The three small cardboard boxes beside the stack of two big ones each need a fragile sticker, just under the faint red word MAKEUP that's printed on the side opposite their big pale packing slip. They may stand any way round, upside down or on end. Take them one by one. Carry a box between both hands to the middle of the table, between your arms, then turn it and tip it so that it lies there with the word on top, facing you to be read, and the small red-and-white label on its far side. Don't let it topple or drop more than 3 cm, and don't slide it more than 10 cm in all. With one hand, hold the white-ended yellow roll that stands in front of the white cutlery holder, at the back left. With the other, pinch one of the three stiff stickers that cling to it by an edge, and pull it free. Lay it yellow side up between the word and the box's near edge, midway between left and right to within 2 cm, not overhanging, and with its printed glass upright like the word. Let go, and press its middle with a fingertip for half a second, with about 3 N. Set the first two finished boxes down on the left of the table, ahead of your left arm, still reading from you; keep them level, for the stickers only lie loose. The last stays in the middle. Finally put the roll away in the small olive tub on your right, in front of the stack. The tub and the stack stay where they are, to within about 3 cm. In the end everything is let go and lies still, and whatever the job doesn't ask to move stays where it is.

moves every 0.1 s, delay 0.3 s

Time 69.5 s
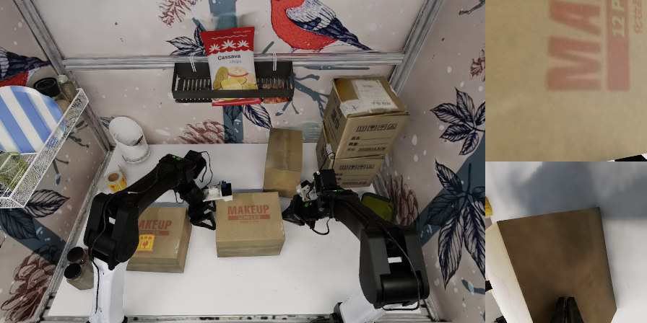C550 R531704360433571521568570480000 L476705359551583479507472404076

R527498510508497499500 L480503490491497497500
R520483510518494502500 L479490498491489498500
R515469509527492504500 L480476505492482498500
R509454504538490506500 L472458517495472499500
R504443498546489507500 L465444527498464498500
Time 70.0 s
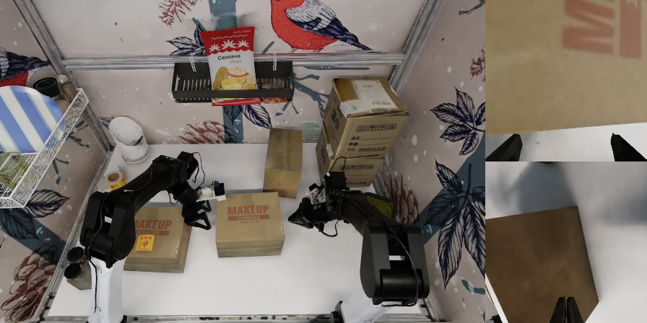C550 R540706359433572521569570480000 L470707361553582479510469405076

R493439493550486508500 L455443536503460499500
R484438491551484509500 L448449541505458501500
R473440486551482509530 L441471541505458504505
R468439483551482509530 L436488543505457506505
R463438478552480508520 L432503541505457508500
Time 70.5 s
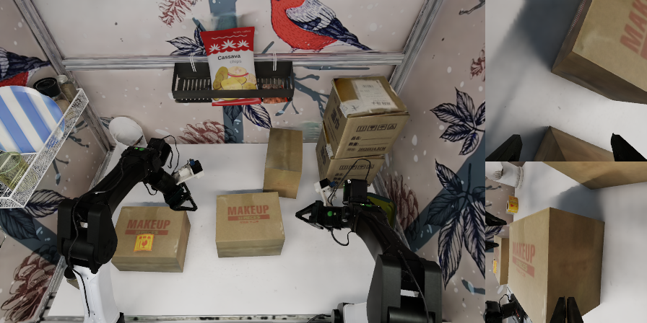C550 R541691355424551540561577518000 L453690373557582507551472419076

R459436475552479508500 L429512538505457509500
R459438472551479508500 L428515537506457509500
R460440469551479508500 L427515538508457510500
R462442466551479509500 L426513538510456509500
R464443463551480509500 L426513538511456509500
